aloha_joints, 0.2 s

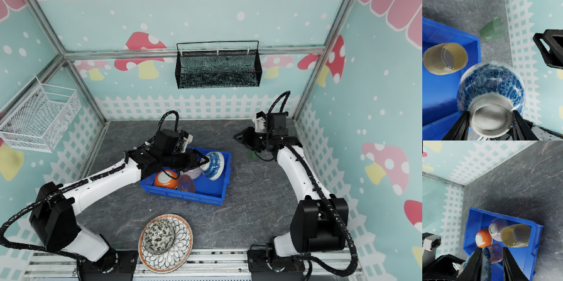R joints 2 84 70 -29 -38 32, 391 -183 255, 55 64 -54, 6 -67 -74, 24. L joints -40 91 69 -17 24 -50, 302 -38 220, 29 -77 -57, -17 -63 76, 47. Camera -129 -76 880, 63 0 -77, -1 -100 -1
[-0.702, 1.582, 1.211, -0.291, 0.425, -0.867, 0.50, 0.038, 1.462, 1.227, -0.504, -0.664, 0.553, 0.25]

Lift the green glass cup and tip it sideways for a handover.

[-0.767, 1.587, 1.331, -0.504, 0.246, -0.725, 0.34, 0.058, 1.555, 1.299, -0.596, -0.407, 0.380, 0.26]
